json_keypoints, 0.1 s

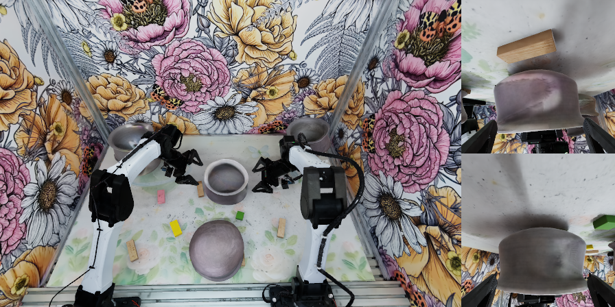R 402 -201 99, 9 69 -72, -99 14 0, 93. L 441 30 108, -7 -66 -75, 98 -17 6, 93. Camera -121 -67 862, 66 -4 -75, -6 -100 0
{"right": {"points": [391.1, -284.2, 185.4, 458.3, -209.1, 99.0, 345.9, -193.7, 99.4]}, "left": {"points": [449.7, 109.0, 197.3, 496.2, 19.9, 110.9, 385.5, 39.5, 104.5]}}

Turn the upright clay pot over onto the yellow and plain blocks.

{"right": {"points": [391.1, -284.4, 185.1, 458.3, -209.3, 98.7, 345.9, -193.9, 99.2]}, "left": {"points": [449.0, 109.2, 188.3, 491.2, 18.5, 101.2, 379.5, 35.7, 102.5]}}
